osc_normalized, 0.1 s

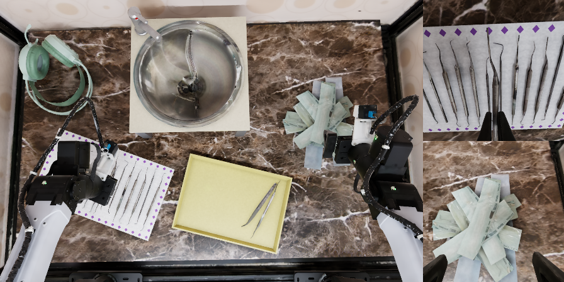R 401 -332 115, 63 0 -78, 1 -100 1, 94. L 277 299 73, 4 -3 -100, -38 -92 1, 5. Camera 282 2 885, 13 1 -99, -1 -100 -2

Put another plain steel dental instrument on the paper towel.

[0.000, 0.000, 0.000, 0.000, 0.000, 0.000, -1.00, 0.021, 0.055, -0.002, 0.003, -0.002, -0.003, 1.00]
